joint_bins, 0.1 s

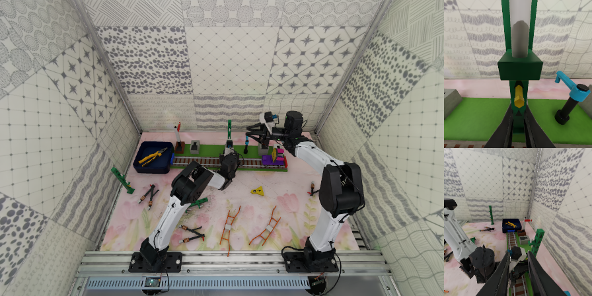R joints 9 107 82 11 -68 -20, 448 -75 299, 21 97 -8, 97 -20 10, 30. L joints -40 140 80 55 -39 -3, 532 6 92, 100 -1 -8, -1 -100 1, 16. Camera -135 44 878, 64 0 -76, 0 -100 0

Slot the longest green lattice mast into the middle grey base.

128 128 128 128 128 128 84 128 130 129 128 128 127 0
